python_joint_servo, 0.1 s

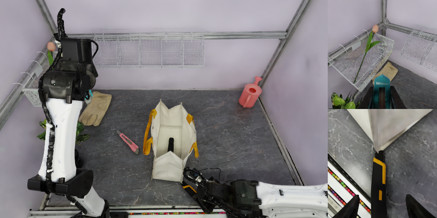R joints 80 58 34 -41 17 30, 91 -93 78, 36 33 -87, 70 -72 1, 68. L joints -8 95 135 -68 -37 -17, 389 355 477, 77 50 -40, 54 -84 -2, 24. Camera -115 59 866, 63 -1 -77, -1 -100 0
right.servo_j([1.388, 1.012, 0.585, -0.723, 0.289, 0.530])
right.gripper.move(0.068)
left.servo_j([-0.142, 1.656, 2.349, -1.194, -0.651, -0.304])
left.gripper.move(0.024)

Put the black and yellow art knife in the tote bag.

right.servo_j([1.398, 1.044, 0.553, -0.658, 0.292, 0.538])
left.servo_j([-0.045, 1.645, 2.339, -1.109, -0.468, -0.234])
left.gripper.move(0.000)
